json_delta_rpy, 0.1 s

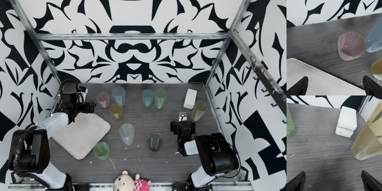R 364 -311 66, 86 -23 -46, -15 -97 20, 90. L 460 275 138, 76 -17 -63, -22 -98 0, 90. Camera -110 -50 919, 63 -2 -78, -1 -100 1

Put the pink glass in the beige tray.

{"left": {"position": {"x": 12.4, "y": -7.4, "z": -0.3}, "rotation": {"roll": 0.3, "pitch": 0.2, "yaw": -1.4}}}
